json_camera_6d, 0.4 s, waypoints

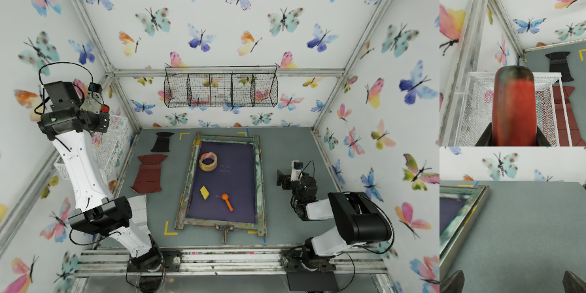R 335 125 904, -4 -53 85, 100 -3 3, 94. L -430 -97 659, -26 -17 95, 94 18 29, 33. Camera 870, 0 -63 -78
{"right": {"position": [0.335, 0.125, 0.904], "rotation": [-0.007, -0.849, -0.528, 0.999, -0.026, 0.028], "gripper": 0.094}, "left": {"position": [-0.430, -0.097, 0.659], "rotation": [0.225, -0.968, -0.116, 0.939, 0.183, 0.291], "gripper": 0.033}}

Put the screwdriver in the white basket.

{"right": {"position": [0.335, 0.125, 0.904], "rotation": [-0.007, -0.849, -0.528, 0.999, -0.026, 0.028], "gripper": 0.094}, "left": {"position": [-0.440, -0.074, 0.690], "rotation": [0.216, -0.975, -0.060, 0.941, 0.191, 0.278], "gripper": 0.000}}
